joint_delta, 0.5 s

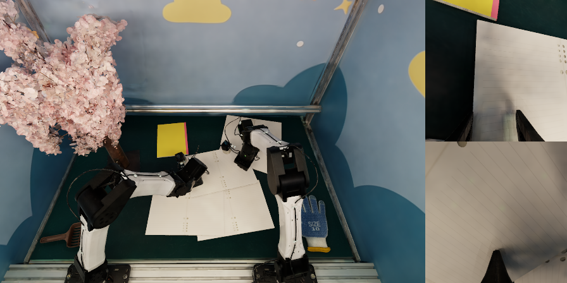R joints 12 129 97 -53 -6 -46, 434 -200 20, 7 12 -99, 85 -53 0, 0. L joints -45 118 67 -6 -22 -59, 374 19 21, 63 -9 -77, 23 -93 29, 49. Camera -130 -63 885, 63 -1 -78, 0 -100 1

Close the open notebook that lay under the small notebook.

R500515468546503498500 L535436361759650459501
